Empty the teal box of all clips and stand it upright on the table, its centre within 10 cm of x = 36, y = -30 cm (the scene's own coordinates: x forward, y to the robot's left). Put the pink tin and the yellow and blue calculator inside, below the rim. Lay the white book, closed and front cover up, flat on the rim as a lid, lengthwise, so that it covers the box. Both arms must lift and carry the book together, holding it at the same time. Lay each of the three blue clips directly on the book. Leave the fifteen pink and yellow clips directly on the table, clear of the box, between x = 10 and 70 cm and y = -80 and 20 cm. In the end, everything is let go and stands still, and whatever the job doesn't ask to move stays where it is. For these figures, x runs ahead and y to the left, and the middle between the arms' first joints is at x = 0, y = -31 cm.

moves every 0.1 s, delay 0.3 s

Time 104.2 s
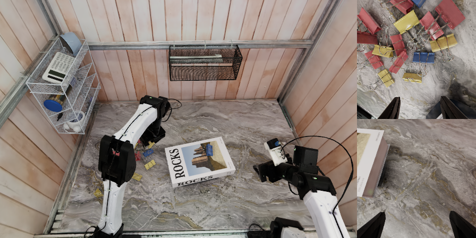C550 R585688345475572565593500536088 L466697374480598495577519562052

L496527491490501501500
L497520492493501500500
L496520494495501500500
L495521495497501499500
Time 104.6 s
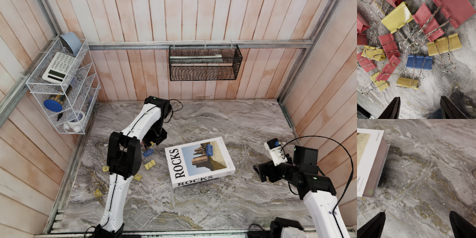C550 R585688345475572565593500536088 L466705375479597486576525560052

L495521497498501500500
L495517499
L496512501500502500500
L495511500499502501500
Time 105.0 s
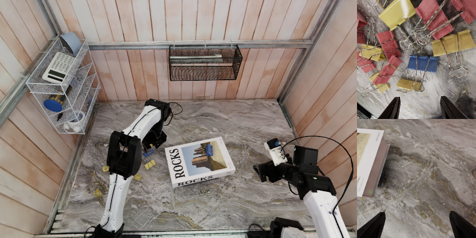C550 R585688345475572565593500536088 L465709373478596482575528559052

L495510499
L494508499
L494508498
L495506499
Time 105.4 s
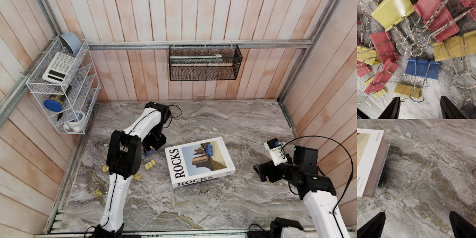C550 R585688345475572565593500536088 L465713373478596482575528559052

L495506498
L495505498
L495505498
L495504499
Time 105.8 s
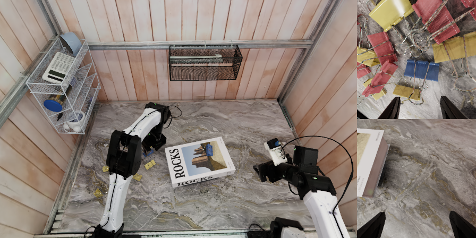C550 R585688345475572565593500536088 L465713373478596482575528559052

L496503499
L498502500
hold
hold
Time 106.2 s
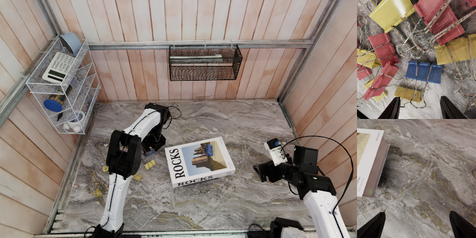C550 R585688345475572565593500536088 L464714373477596482576529558052

hold
L500501501
L498501502
L498501502500499500460
L498501501500499500460
L499501501500499500475
